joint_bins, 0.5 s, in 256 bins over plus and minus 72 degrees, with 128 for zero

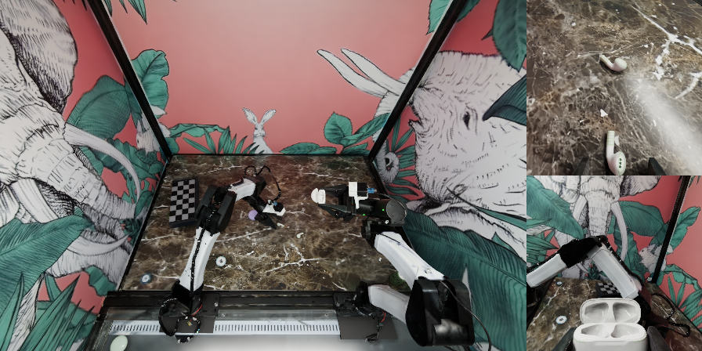R joints 0 65 32 65 -79 23, 239 -137 331, 17 98 10, 97 -18 16, 49. L joints -26 139 101 -59 53 96, 317 -12 16, -44 -68 -59, -86 52 4, 42. Camera -126 53 887, 63 -1 -77, 0 -100 0

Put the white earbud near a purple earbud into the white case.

128 128 128 128 128 128 105 128 130 127 131 128 128 118
